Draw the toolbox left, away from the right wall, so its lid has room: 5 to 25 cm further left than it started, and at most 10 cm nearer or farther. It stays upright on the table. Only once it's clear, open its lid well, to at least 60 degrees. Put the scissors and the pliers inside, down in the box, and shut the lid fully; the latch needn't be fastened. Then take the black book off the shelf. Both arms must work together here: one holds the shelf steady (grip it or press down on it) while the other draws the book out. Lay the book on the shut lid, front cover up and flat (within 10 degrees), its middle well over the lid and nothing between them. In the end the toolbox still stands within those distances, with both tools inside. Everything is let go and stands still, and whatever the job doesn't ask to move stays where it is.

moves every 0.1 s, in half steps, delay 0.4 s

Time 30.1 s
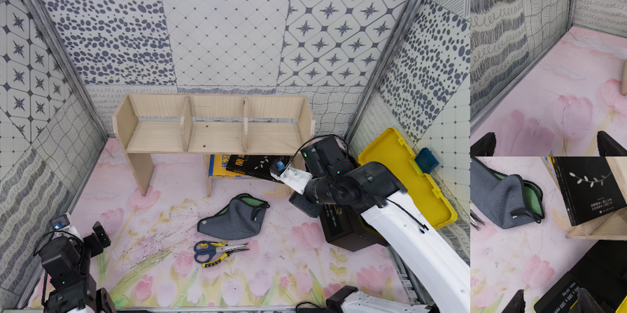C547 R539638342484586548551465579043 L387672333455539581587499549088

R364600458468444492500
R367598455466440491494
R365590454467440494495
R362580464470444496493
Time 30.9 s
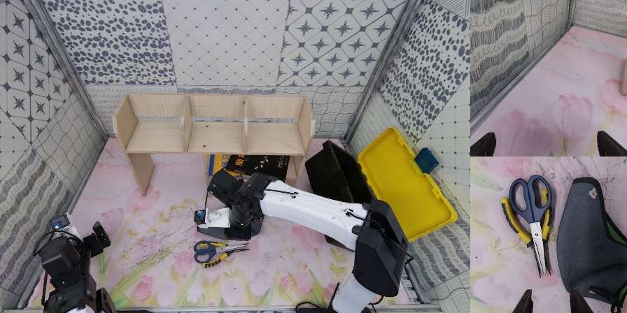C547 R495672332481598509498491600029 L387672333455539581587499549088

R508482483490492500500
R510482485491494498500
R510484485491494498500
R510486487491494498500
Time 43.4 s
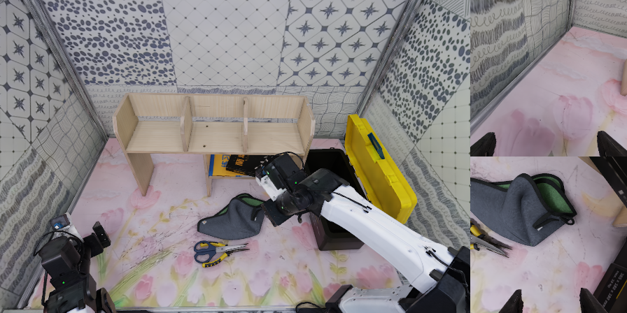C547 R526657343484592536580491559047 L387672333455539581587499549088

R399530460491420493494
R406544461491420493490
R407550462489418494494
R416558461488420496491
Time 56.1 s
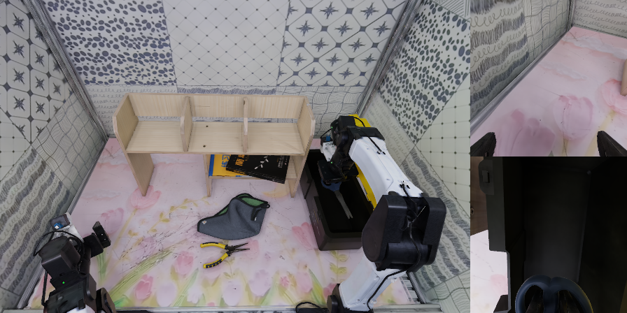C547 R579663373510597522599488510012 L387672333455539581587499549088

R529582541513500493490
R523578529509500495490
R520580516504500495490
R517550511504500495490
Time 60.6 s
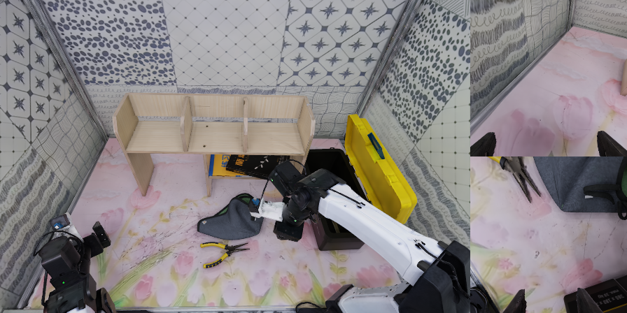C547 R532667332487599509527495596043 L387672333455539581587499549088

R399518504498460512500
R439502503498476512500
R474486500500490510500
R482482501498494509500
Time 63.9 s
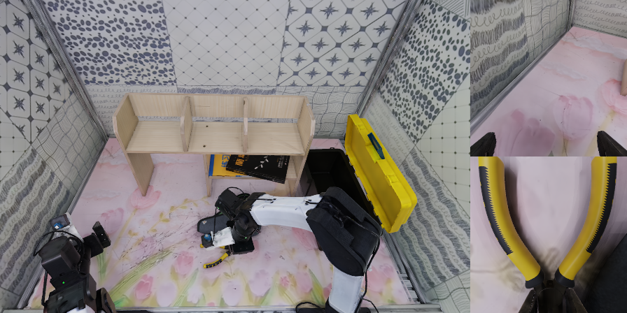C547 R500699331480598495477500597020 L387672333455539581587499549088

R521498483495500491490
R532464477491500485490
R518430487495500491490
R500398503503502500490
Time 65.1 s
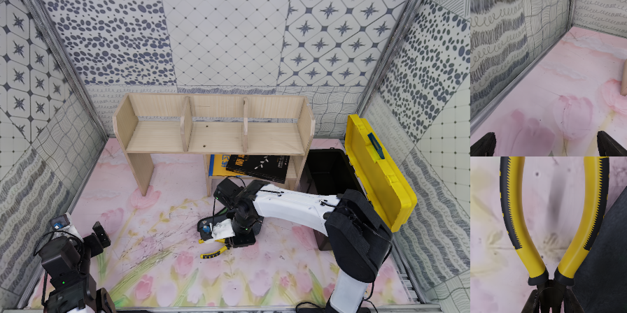C547 R500687330481598493477502597019 L387672333455539581587499549088

R500496503
R500496503
hold
hold
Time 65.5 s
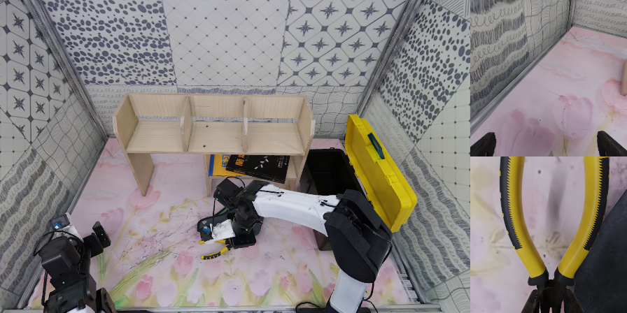C547 R501687330482598493477503597019 L387672333455539581587499549088

hold
hold
hold
R537484499501526496490
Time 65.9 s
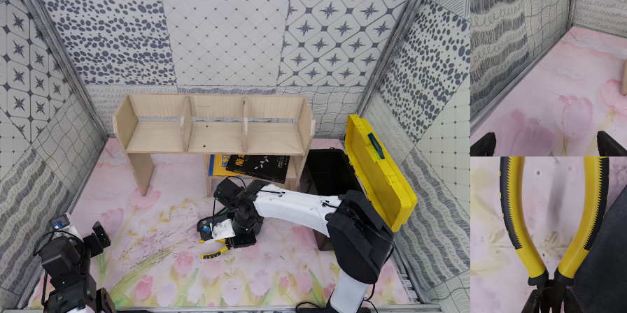C547 R501686330482598494477502597019 L387672333455539581587499549088

R574464500500552490490
R600444500502568488490
R606434505503574490490
R607440501502574488490
R608450496498574486490
R609452495497572485490
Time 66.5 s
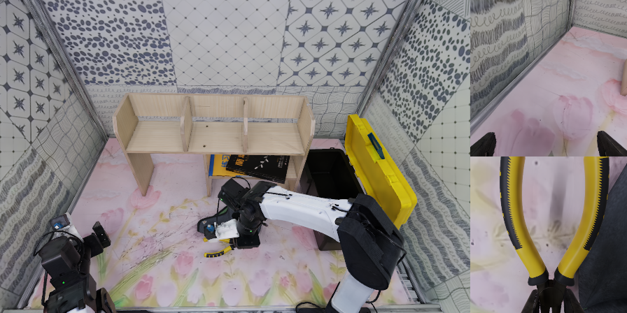C547 R506683330482598497489501599019 L387672333455539581587499549088

R609452495498572486490
R609448498500572487490
R607442501502574488490
R607438511503574490490
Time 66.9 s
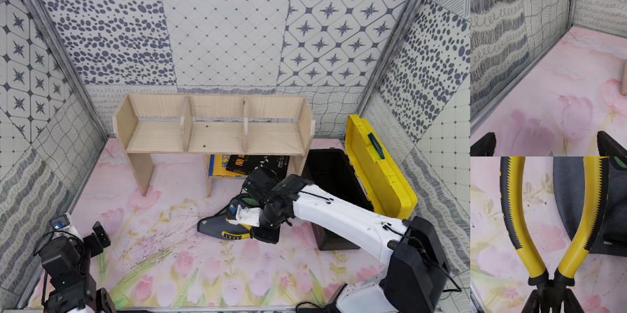C547 R521671331484598508526496597019 L387672333455539581587499549088

R603432521506574492490
R601438534509570495490
R600446541509566495490
R597460552508560493490
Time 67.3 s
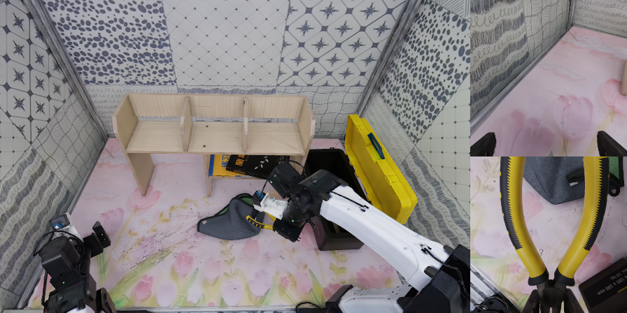C547 R537663331492599513558494581019 L387672333455539581587499549088

R592470561508556493490
R588486573508552493490
R588498583505550494490
R591504604508546493490
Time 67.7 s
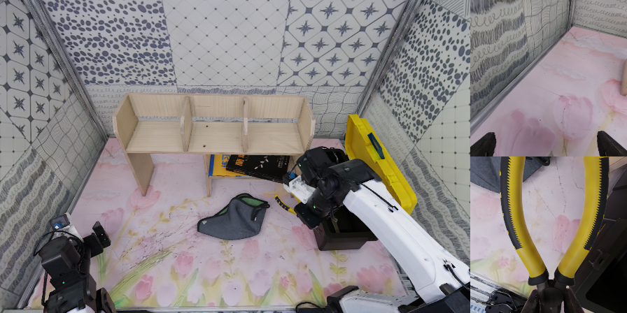C547 R553654336499598519584491554019 L387672333455539581587499549088

R596504623514546496490
R585522614518534494490
R575540595518524494490
R558566569515512494490
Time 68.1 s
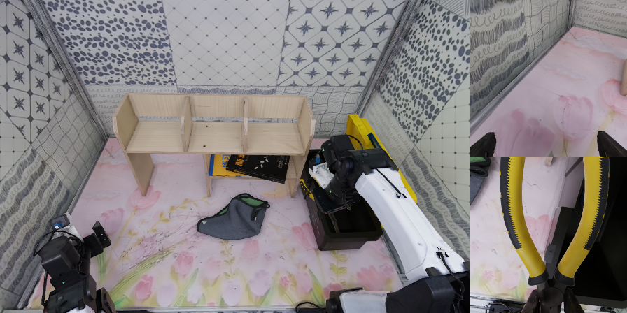C547 R567652344506598519596489527019 L387672333455539581587499549088

R549592554509504495490
R545614543505500494490
R543622542504500495490
R538616543507498495490
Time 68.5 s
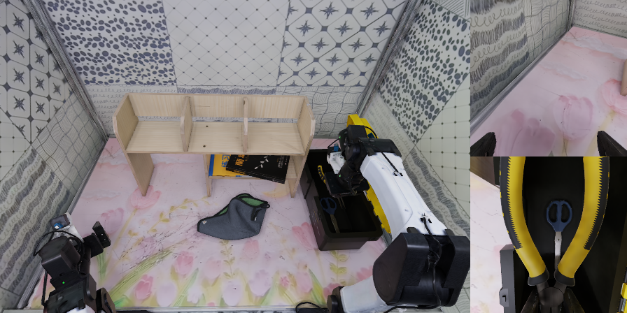C547 R579657357511597523599487508019 L387672333455539581587499549088

R535606543509498495490
R528600532505498497490
R522598520501498498490
R516568518
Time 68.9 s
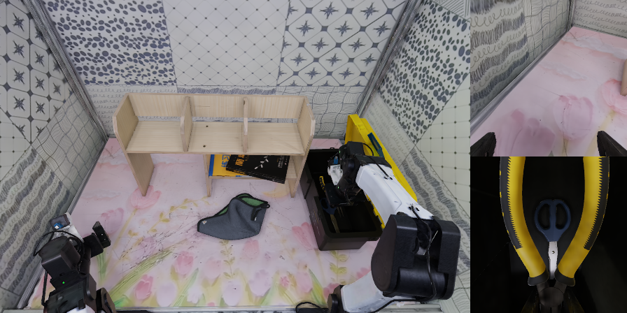C547 R585675359512597520599486506019 L387672333455539581587499549088

R513538518
R511512522505498497490
R509506520
R510508513501498498522
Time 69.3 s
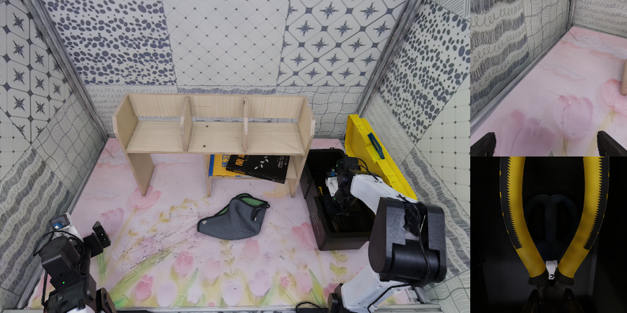C547 R587689360513597518599486505019 L387672333455539581587499549088

R508510509501498498522
R508510506498498499519
R504510501
R502508497
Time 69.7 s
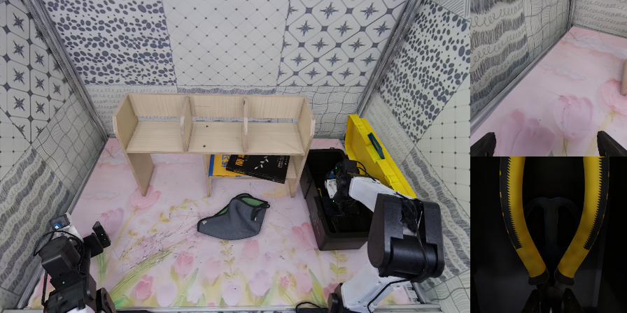C547 R588693361513597519599486506019 L387672333455539581587499549088

hold
R492458478492502501500
R484420456483504502500
R475382452486504502500
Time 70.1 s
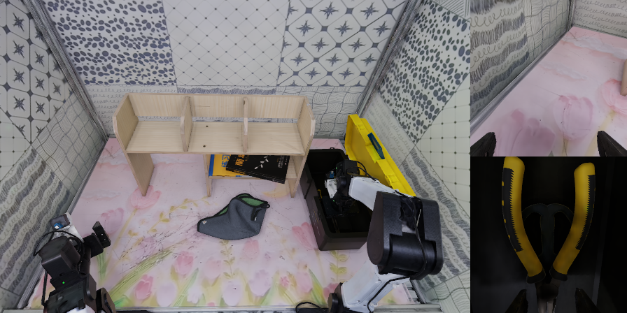C547 R589694362513597520599485506039 L387672333455539581587499549088

R469360452489506501500
R460358450490504500500
R460364448487506500500
R458368459494504501500
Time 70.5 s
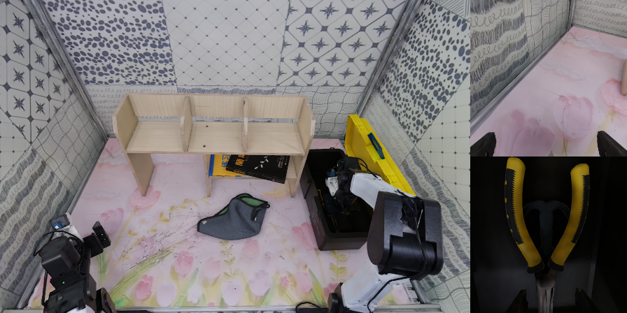C547 R589688361513598517599486507039 L387672333455539581587499549088

R459364475501502498500
R470406476
R484452472
R496494463490506500500
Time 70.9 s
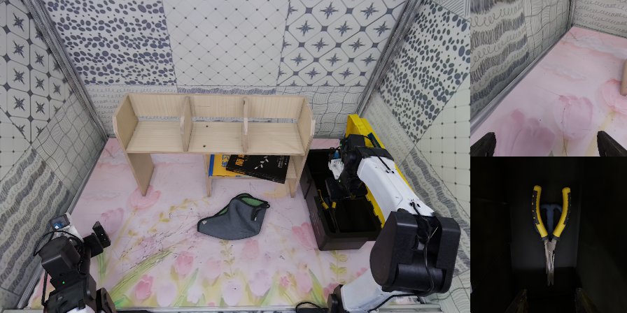C547 R583665361513597520599486507039 L387672333455539581587499549088

R498502470491506498500
R499500479496504499500
R498498483
R497498488
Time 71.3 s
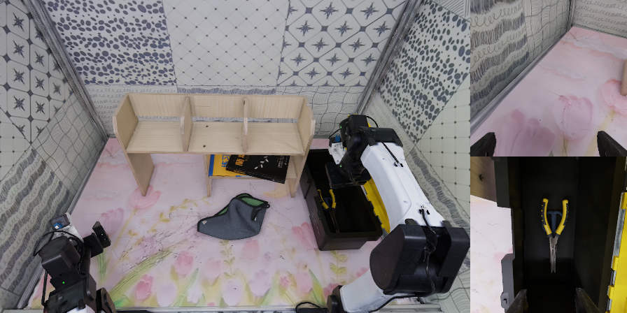C547 R579651361512597523599485508039 L387672333455539581587499549088

R499500489
R498500493
R500502497
hold
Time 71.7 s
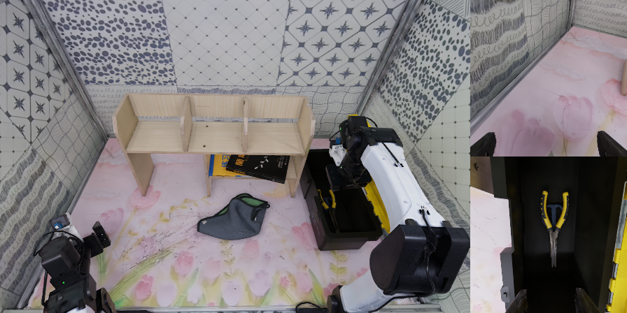C547 R579651359513597521599485506039 L387672333455539581587499549088

hold
hold
hold
hold
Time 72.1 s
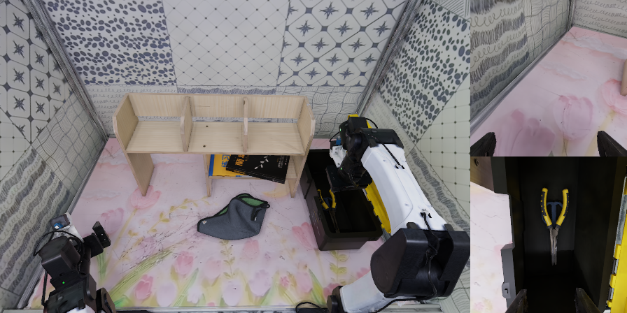C547 R579650358513597520599485506039 L387672333455539581587499549088

R494444495515496510500
R489388488529492521500
R488330496547488525500
R489300501558484526500
R512330504555480521500
R532372505545476518500
R579432510530482514500
R610464516523484510500
R638486529519490505500
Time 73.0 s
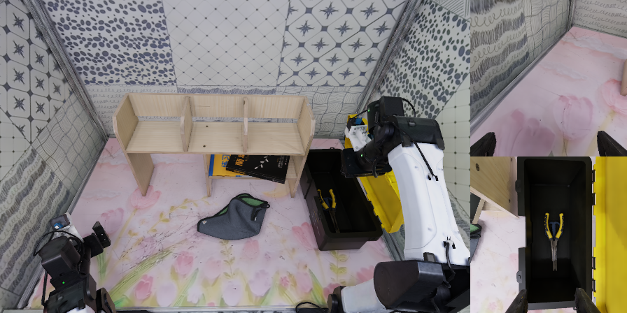C547 R579625357504589544600493505039 L387672333455539581587499549088

R650490540521492499500
R602516533518488499500
R557540525516486500500
R519548518513486500500
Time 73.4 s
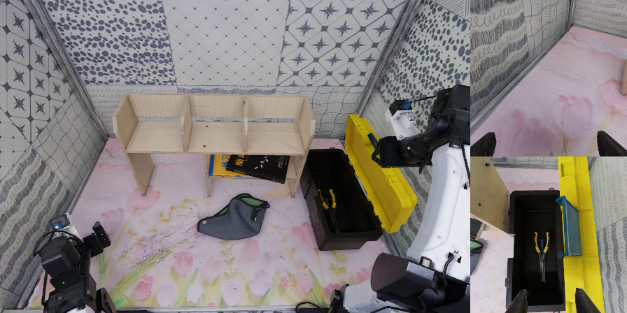C547 R596613356501581558600497502039 L387672333455539581587499549088

R509536517513490500500
R499514517517496495500
R487520513511500496500
R457530509506502499500 L514496501510486487500
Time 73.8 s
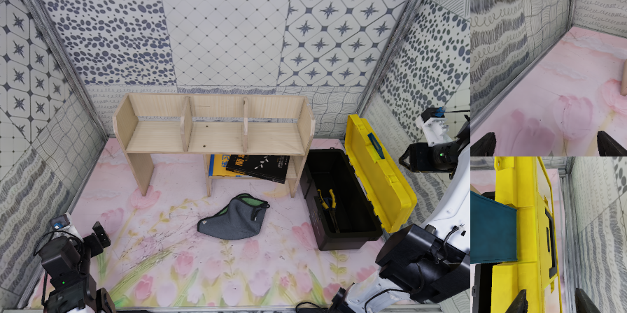C547 R613621358499581559600501500039 L387672333455539581587499549088

R428540509 L529490502520474472500
R405554506497500508500 L551484513526476464500
R402568504493500512500 L550482511528474458500
R416584500490506513500 L553470514532472457500
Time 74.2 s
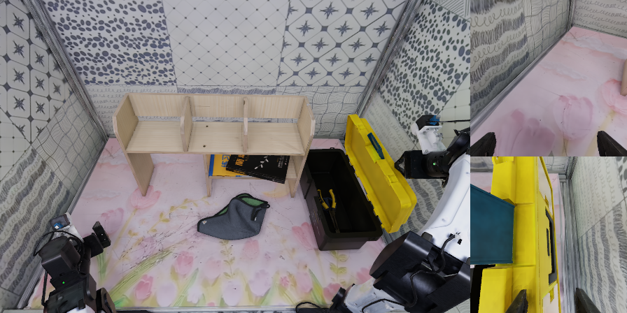C547 R613623359503576565600496500039 L388672333455538580587499549088

R429592499490510510500 L558462521537472453500
R437592499488512506500 L577458528540476447500
R444588499489514501500 L588454534545478441500
R453586498491514498500 L603452538544480438500
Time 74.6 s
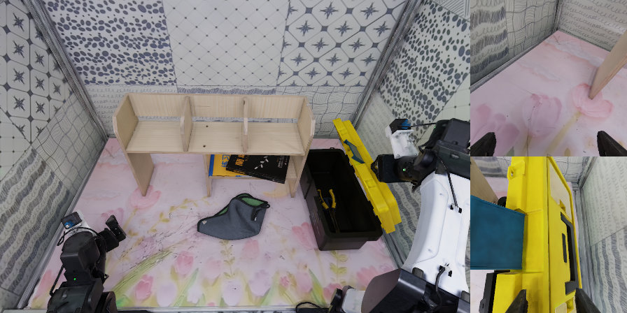C547 R596627359500573569600496505039 L400670338462537585586480547088

R456582498494512498500 L612452543543480437500
R472568500498510496500 L618454545541482438500
R481556505501510496500 L620458545539482439500
R487546507501508498500 L622464543536484442495
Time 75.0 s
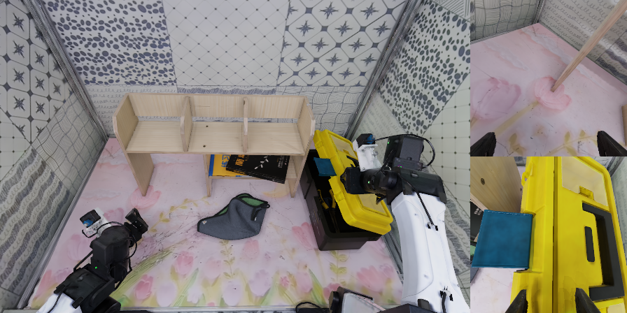C547 R580640358494575566600501508039 L418669343471536589579457543088

R487540507503504500500 L626468544534486445495
R495522509 L629472544534486448494
R499514507 L630478542530488452500
R499514504 L628482541529490454495
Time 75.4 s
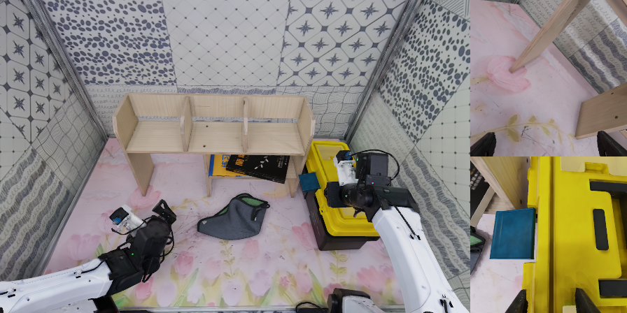C547 R573653356496579562600500507039 L440668349478532592567436538087

R499516504 L627482540528490456500
R505466509499506502500 L628488538525492459495
R513418516503512502500 L629490537524494460500
R500372538526514500500 L631494535521494463495
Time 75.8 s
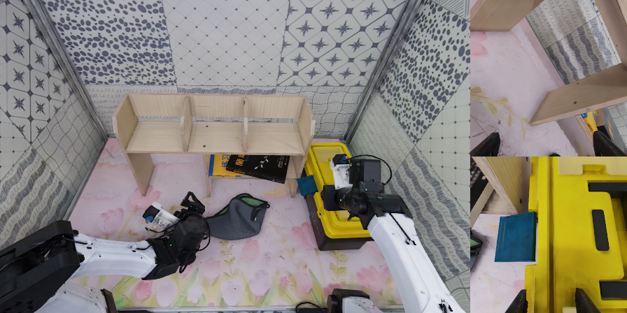C547 R572655356498577564600498505039 L464667357482524595550419530080

R483340560550514499500 L631498535520494465500
R456350568567512500500 L631502535519494467495
R443350575578512501500 L631506535518496468500
R431364570577508503505 L630512532517498470495
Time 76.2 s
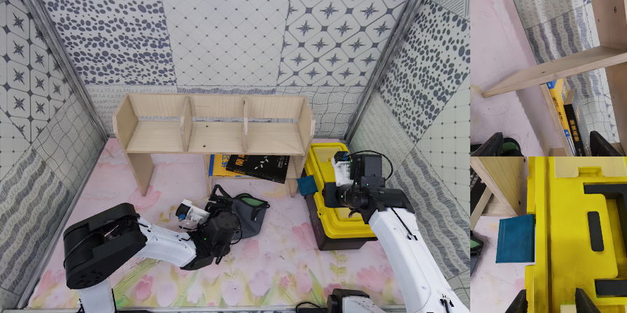C547 R573650357499577564600499503039 L486666364485516598532407520074

R426386564567504505505 L633516532515498471500
R455422546547506505500 L587516519509498482500
R487442533532510505500 L542516505
R507458523522512505500 L507516495
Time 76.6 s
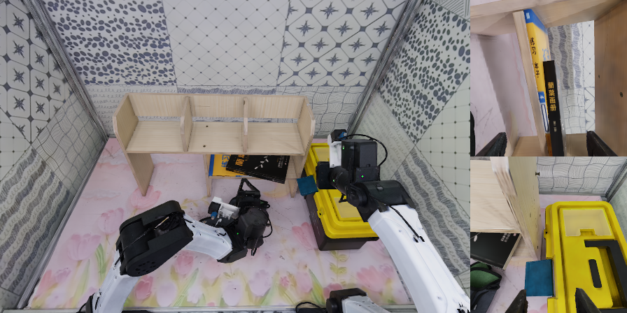C547 R563632365500558581600497502040 L509665371486508599512401509068

R509466517516508505500 L501514496498500506500
R509472515513506503500 L502516497498500509500
R506476512510504503500 L504516495498500509500
R503480510509502502500 L504516495498500506500
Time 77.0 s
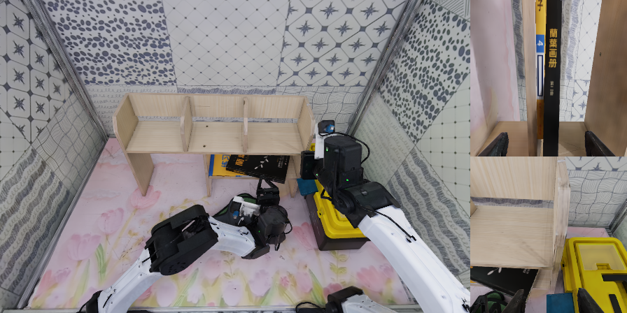C547 R554624370498542591600497503043 L523666375487503599499400503066

R502486507506502502500 L504512498
R502490504 L504504498
R502494501
hold
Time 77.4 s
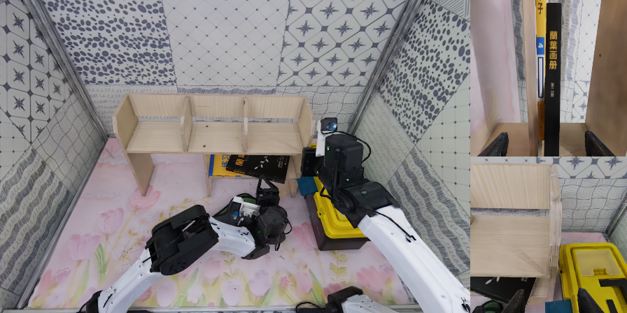C547 R555622372500538592600498501043 L522667375486503599500400503066

hold
hold
hold
hold
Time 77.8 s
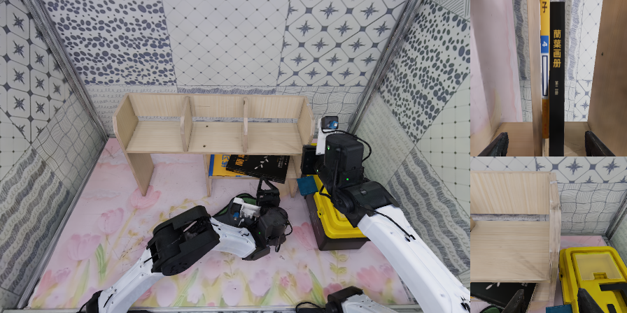C547 R555621372500536593600499500043 L523667374486503599501400503066

R502500530502500501500 L504510514499502502500
R505502561504498501500 L506518528499504502500
R504500569504496501500 L505522532
R498502567504494501500 L505520542
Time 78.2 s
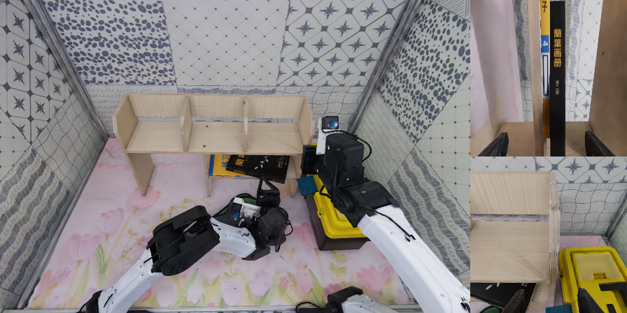C547 R555621372500536593600499500043 L523668374486503599502400504066

R493500561504494501500 L500514554
R490490541507494501500 L498504560
R491486524506494499500 L496498556502500497500
R489480507506492499460 L495514542502500497489
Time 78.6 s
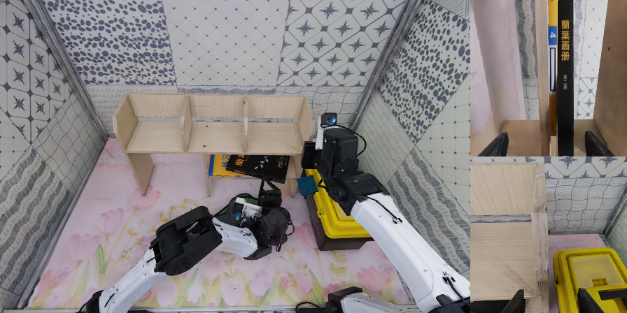C547 R558625380504539592600499496043 L525670376487504599503400504066

R492476504506494499460 L493530528502500497489
R492480504506494499477 L487542510500500500488
R503480502506500499490 L479556501498500503494
R502494501506500499490 L463560479495500509500
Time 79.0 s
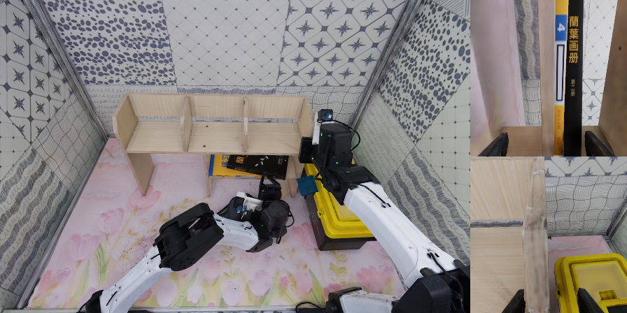C547 R557627386503539592600500497033 L525671383486503599501400504064

R502510501506500499490 L450564457493498512500
R503510500 L436566439489496520500
R502510501 L434570429486494524500
R502510501 L451554446489494520500
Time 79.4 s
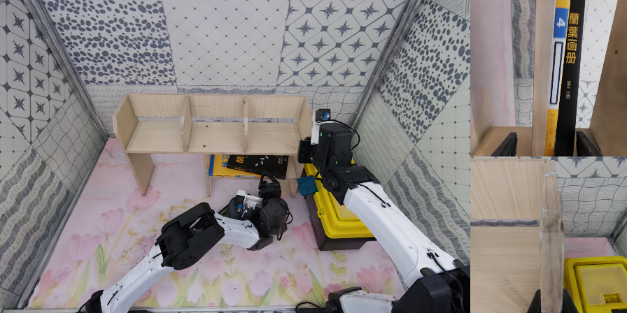C547 R556627387500539592600499500012 L526669384488500599493400499051

R502510501 L476498473
R502510501 L486470502498494503500
R503510500 L490454515497496508500
R503510500 L493450518497496508500
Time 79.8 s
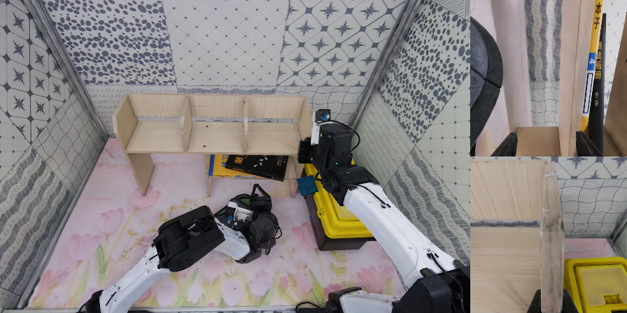C547 R556627387500538592600499500012 L519679375489504599502400504050

R502510501 L495438519500496500500
R502510501 L498436516502498494500
R503510500 L495436516503498492500
R503510500 L495436516505498491500
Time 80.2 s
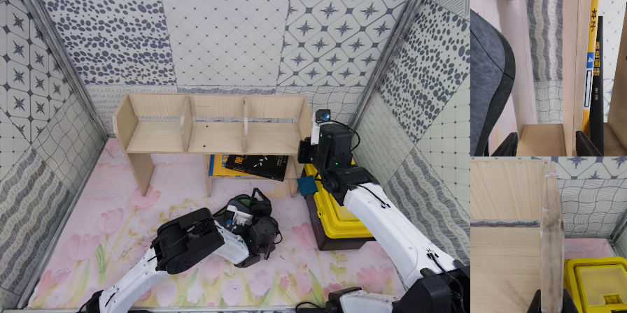C547 R556627387500538592600499500012 L518679373489505599506400506050

R503510500 L493438518505498491500
R503510500 L493438518506496489500
R501510498 L492438517506496489500
R501510498 L492438517506496489500
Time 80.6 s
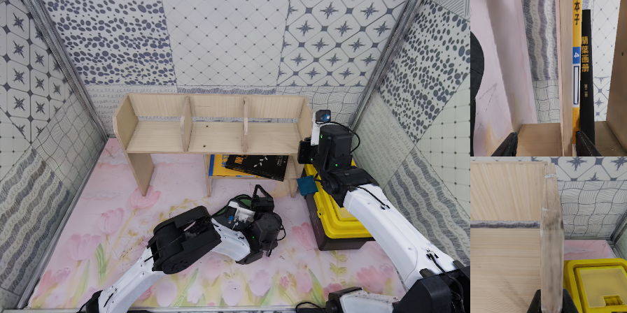C547 R556627387500536593600499500012 L520676374489506599508401507050

R501510498 L489442514505498491500
R503510500 L489446514505498491500
R501510498 L487450513503498492500
R503510500 L487454513503498492500
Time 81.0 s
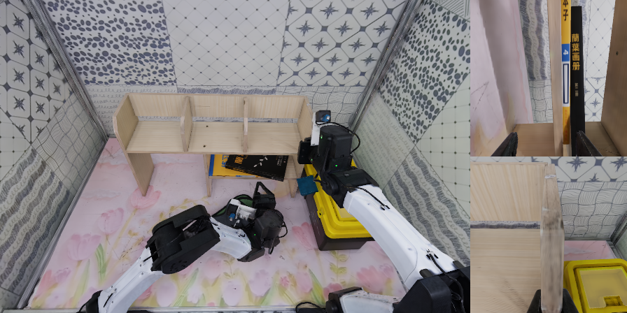C547 R556627387500536593600499500012 L521673375489505599507400506050

R501510498 L487456513505498491500
R501510498 L488456511505498491500
R503510500 L490460510505498491500
R501510498 L493474505502498494500
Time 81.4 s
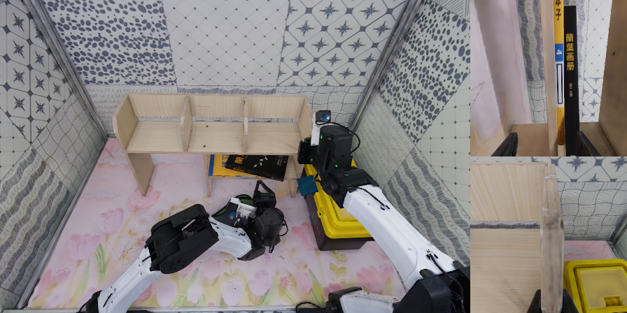C547 R556627387500536593600499500012 L521672375488505599507400506050

R501510498 L499492502
R501510498 L501504498
R503510500 L501506498
R503510500 L501506498
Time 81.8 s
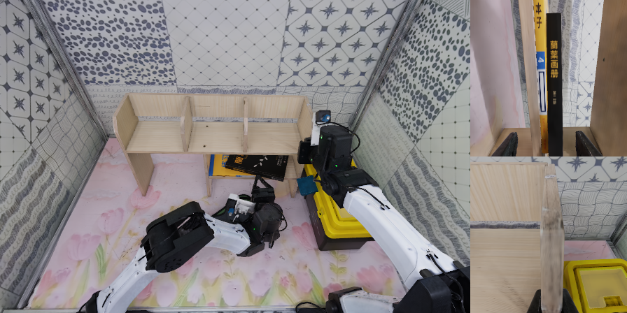C547 R556627387500536593600499500012 L519666377487504599503400505050

R501510498 L501506498
R501510498 L501506498
R503510500 L501506498
R503510500 L500504500
R501510498 L500504500
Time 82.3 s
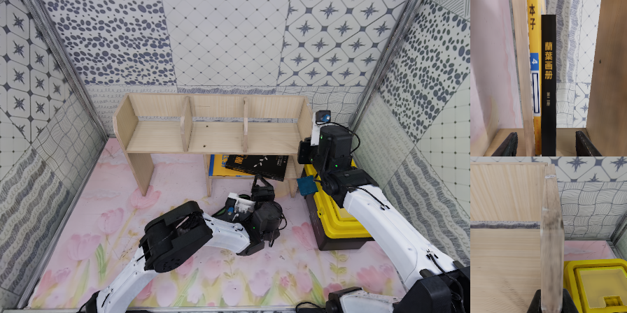C547 R556627387500536593600499500012 L519665377487504599502400504050

R501510498 L500504500
R501510498
R503510500
R503510500
R501510498
R501510498
R501510498
R501510498
R501510498
R503510500 L508508519500502503500
R503510500 L515514535
R501510498 L515516532
R501510498 L514526537497504508508
R501510498 L515526532497504508508
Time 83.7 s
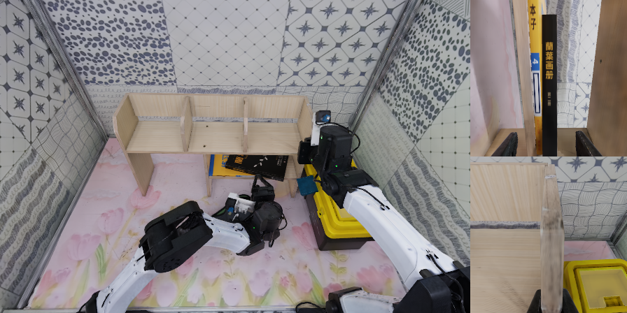C547 R556627387500536593600499500012 L519665377487504599502400504050

R503510500 L518524532498504506500
R503510500 L513522526498504506500
R501510498 L509522520498504506505
R501510498 L509518517498504506505
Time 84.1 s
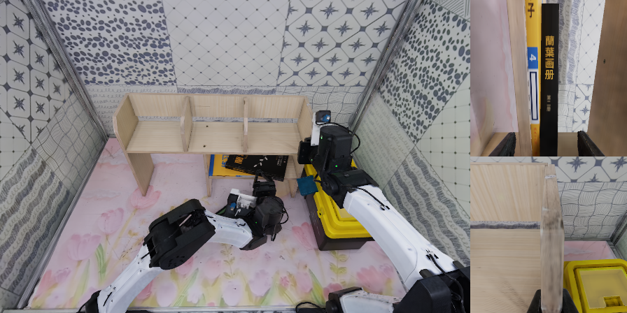C547 R556627387500536593600499500012 L521665382486503599501400504055

R501510498 L509516520
R503510500 L509518520499502504500
R501510498 L508520522
R501510498 L508522522499502504500
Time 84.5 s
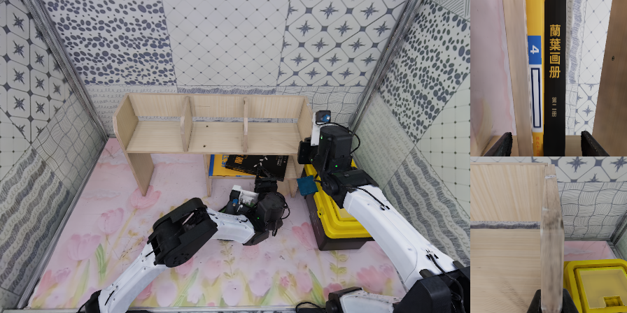C547 R556627387500536593600499500012 L522666386486503599501400504060

R503510500 L506520515
R501510498 L505516509
R501510498 L505514504498504506500
R501510498 L506514502499504504500
